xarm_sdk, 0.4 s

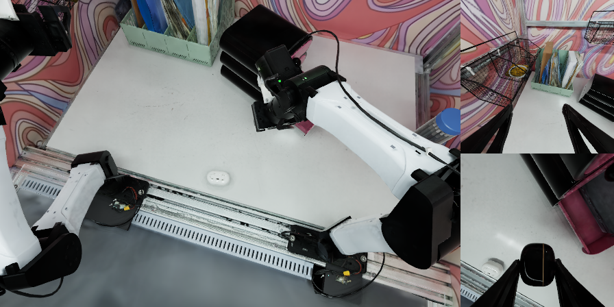R 254 -68 132, 28 21 -94, 50 -87 -4, 47. L 198 362 387, 93 23 -27, 24 -97 0, 72. Camera -96 -66 696, 38 10 -92, 28 -96 0
right.set_servo_cartesian([254.1, -67.8, 131.8, -177.4, -20.1, 28.9])
right.set_gripper_position(421)
left.set_servo_cartesian([198.2, 362.1, 386.8, 179.3, -74.1, 14.6])
left.set_gripper_position(640)

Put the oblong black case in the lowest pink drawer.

right.set_servo_cartesian([303.6, -97.0, 130.6, -175.7, -25.7, 5.3])
right.set_gripper_position(206)
left.set_servo_cartesian([198.2, 362.2, 386.8, 179.2, -74.0, 14.8])
left.set_gripper_position(639)
